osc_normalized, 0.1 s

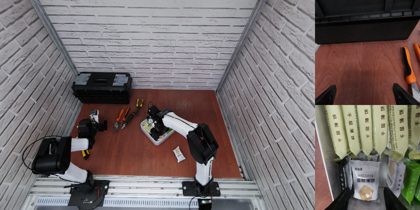R 298 -71 65, 9 8 -99, 66 -75 0, 51. L 394 336 74, 90 4 -43, 0 -100 -9, 89. Camera -114 -57 900, 61 0 -79, 1 -100 1

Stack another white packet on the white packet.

[0.002, -0.002, -0.031, -0.014, 0.007, 0.001, -0.16, 0.000, 0.000, 0.000, 0.000, 0.000, 0.000, -1.00]
